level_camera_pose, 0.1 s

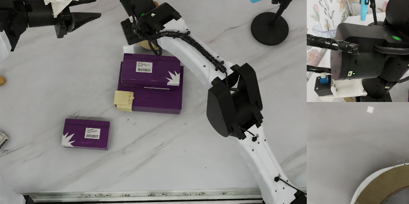R -42 797 527, -19 84 51, 93 -2 38, 26. L -133 598 451, 89 31 33, 26 26 -93, 35. Camera 851, 0 94 35, 100 0 0
R490699382481584551593498538026 L467650363589531533526526407035

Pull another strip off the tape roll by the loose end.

R492688380473582550584495555000 L467650363589531533526526407034
